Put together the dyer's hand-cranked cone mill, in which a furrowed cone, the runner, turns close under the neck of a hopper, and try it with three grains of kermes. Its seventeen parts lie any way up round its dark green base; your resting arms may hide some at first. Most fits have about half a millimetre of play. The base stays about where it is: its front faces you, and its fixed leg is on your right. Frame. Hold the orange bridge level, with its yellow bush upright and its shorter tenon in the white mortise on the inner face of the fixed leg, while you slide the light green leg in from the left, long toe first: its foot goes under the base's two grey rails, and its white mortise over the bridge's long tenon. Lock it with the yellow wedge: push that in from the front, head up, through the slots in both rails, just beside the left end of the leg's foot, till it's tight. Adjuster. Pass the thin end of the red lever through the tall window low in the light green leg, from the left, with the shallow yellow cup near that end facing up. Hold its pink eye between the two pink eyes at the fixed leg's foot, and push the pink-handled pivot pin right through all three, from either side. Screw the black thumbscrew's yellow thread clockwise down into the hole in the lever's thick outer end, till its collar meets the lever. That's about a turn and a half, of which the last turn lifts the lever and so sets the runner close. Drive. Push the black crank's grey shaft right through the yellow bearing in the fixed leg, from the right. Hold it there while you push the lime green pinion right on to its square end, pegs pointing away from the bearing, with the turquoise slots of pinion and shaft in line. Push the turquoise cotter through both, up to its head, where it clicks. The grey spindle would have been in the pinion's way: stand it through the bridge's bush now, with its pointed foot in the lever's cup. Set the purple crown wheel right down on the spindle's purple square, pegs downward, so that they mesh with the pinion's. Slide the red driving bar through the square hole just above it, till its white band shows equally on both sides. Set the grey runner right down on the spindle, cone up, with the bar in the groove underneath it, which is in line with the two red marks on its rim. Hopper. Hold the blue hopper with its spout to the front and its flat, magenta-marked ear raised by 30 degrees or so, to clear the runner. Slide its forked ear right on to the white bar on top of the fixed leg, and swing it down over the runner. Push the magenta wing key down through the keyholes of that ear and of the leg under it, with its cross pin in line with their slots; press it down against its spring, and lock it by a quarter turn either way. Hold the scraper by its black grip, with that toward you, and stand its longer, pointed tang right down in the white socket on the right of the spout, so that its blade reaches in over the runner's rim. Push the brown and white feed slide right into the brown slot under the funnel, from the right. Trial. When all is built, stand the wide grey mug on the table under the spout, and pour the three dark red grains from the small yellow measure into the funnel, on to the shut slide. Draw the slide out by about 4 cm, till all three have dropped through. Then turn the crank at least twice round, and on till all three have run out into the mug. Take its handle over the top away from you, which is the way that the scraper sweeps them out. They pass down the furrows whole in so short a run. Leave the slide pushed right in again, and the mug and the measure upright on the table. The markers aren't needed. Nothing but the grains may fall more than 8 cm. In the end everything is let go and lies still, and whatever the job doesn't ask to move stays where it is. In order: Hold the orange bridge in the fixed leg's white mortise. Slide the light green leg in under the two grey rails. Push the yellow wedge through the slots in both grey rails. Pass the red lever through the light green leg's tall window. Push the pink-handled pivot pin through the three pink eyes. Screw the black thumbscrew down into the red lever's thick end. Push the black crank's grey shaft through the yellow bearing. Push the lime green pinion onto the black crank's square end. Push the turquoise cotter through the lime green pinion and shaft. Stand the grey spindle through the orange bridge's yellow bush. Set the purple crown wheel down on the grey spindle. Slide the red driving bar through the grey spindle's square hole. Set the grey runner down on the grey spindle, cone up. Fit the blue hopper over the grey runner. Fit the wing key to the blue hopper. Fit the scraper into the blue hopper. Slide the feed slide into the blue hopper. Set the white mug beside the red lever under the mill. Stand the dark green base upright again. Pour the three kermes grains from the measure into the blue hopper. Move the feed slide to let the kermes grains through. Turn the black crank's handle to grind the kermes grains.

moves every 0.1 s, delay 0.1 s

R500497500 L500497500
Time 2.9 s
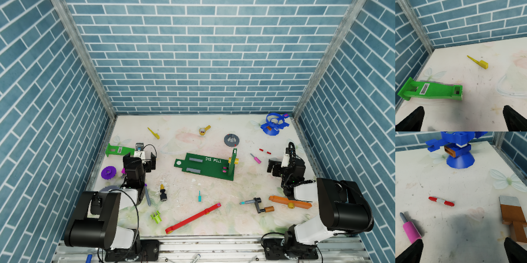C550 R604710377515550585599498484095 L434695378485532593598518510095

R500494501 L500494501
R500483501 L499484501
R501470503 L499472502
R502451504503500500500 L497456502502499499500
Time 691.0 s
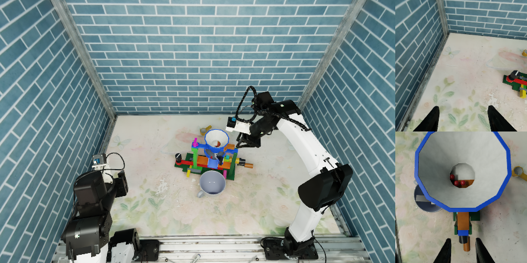C550 R540663369450586511518498598029 L428654330484552584598499519059

R494511501
R492514501
R491514502
R492512503
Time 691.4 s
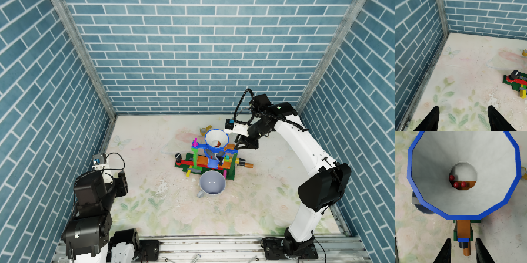C550 R538666370450586510517498598029 L428654330484553584598499519059

R493510503
R495506503
R497504502
R498501502
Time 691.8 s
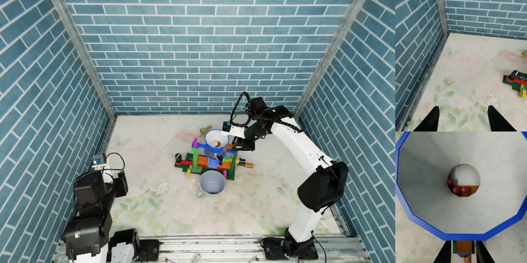C550 R536670370450586510517499598029 L428654330484553584598499519059

R500501501
hold
hold
hold
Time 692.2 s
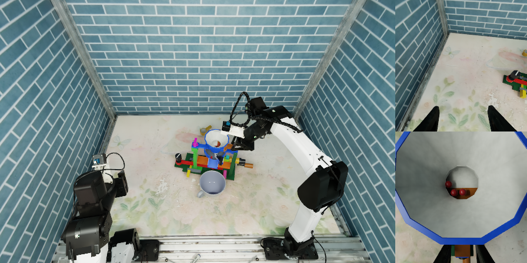C550 R535670371449586511518498598029 L428654330484553584598499519059

hold
hold
hold
R500501500500500499495
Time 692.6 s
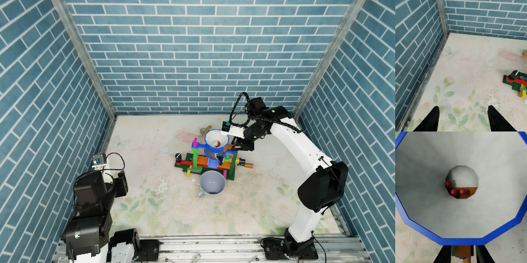C550 R536670370450586511518498598029 L428654330484553584598499519059

R500501500500500499495
R500500500500500500495
R500500500500500500495
R500500500500500500495
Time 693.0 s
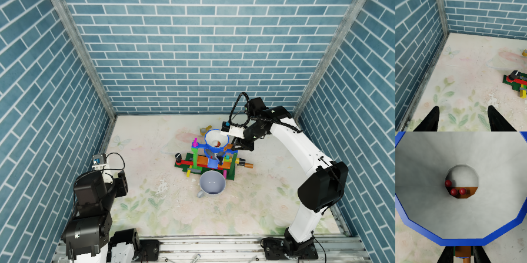C550 R536670370451586512518497598022 L428654330484553584598499519059

R500500500500500500495
R500500500500500500495
R500500500500500500495
R500500500500500500495
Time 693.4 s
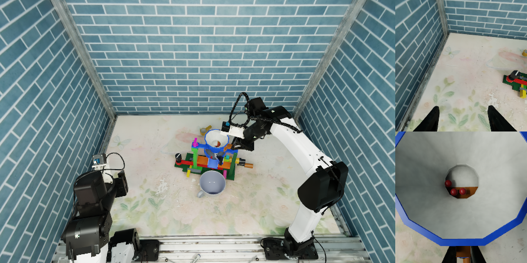C550 R536670370451586512518497598016 L428654330484553584598499519059

R500500500500500500495
R500500500500500500495
R500500500500500500509
hold
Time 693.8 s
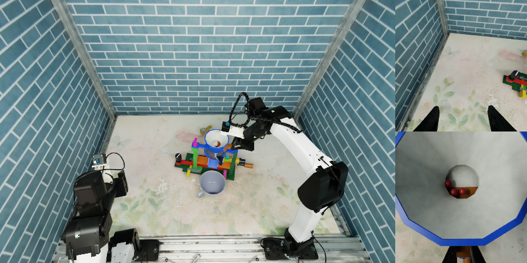C550 R536670370451586512518497598015 L428653330484552584598499519059

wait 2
R505500500
R509501501
R514501499
R517501496
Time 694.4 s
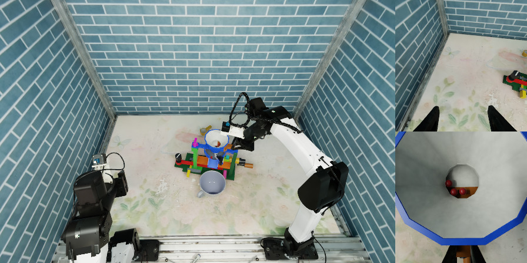C550 R536670370451586512518497598016 L428653330484552584598499519059

R520501495499499499500
R518501494
R515501494
R513502494
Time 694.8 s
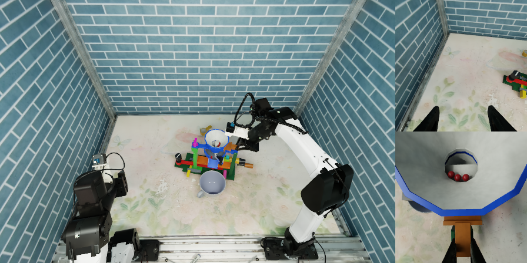C550 R540670369452587512519496598016 L428653330484552584598499519059

R513502494
R512502494497499500500
R511502494497499500500
R508501496498499501500
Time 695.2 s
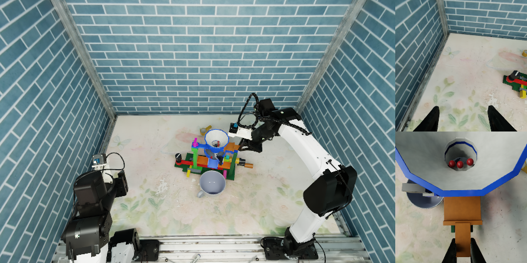C550 R543670369452587513519496598016 L428653330484552584598499519059

R506500498
R505500498
R504500498
R503500498
